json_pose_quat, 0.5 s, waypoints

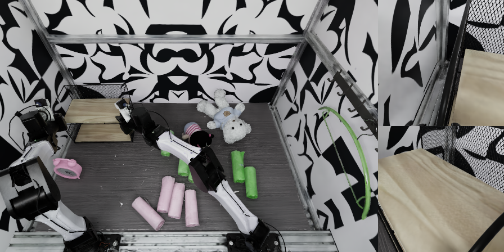R 481 253 193, 57 79 -21, 81 -59 0, 17. L 473 526 203, 90 25 -36, 27 -96 1, 16. Camera -127 -44 899, 62 -2 -79, -1 -100 2
{"right": {"position": [0.481, 0.253, 0.193], "rotation": [0.285, -0.695, -0.353, -0.558], "gripper": 0.017}, "left": {"position": [0.473, 0.526, 0.203], "rotation": [0.072, -0.816, -0.113, -0.563], "gripper": 0.016}}

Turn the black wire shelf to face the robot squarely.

{"right": {"position": [0.482, 0.253, 0.193], "rotation": [0.284, -0.696, -0.352, -0.559], "gripper": 0.015}, "left": {"position": [0.474, 0.525, 0.204], "rotation": [0.076, -0.815, -0.109, -0.563], "gripper": 0.000}}
